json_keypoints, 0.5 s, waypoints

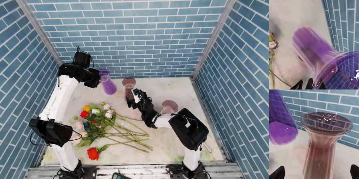R 440 -14 170, 88 45 -13, 47 -88 8, 93. L 462 192 300, 53 -23 -82, 75 -33 57, 7. Camera -60 -25 846, 63 0 -78, -2 -100 -2
{"right": {"points": [334.4, -68.5, 185.5, 413.8, 35.6, 164.9, 466.4, -63.5, 174.5]}, "left": {"points": [398.7, 220.0, 398.6, 471.8, 187.4, 308.2, 451.5, 196.4, 292.6]}}

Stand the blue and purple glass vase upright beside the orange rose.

{"right": {"points": [349.4, -50.8, 186.0, 443.8, 42.2, 183.6, 481.3, -63.7, 182.9]}, "left": {"points": [431.4, 275.0, 356.6, 491.2, 266.8, 252.4, 473.2, 269.1, 243.9]}}
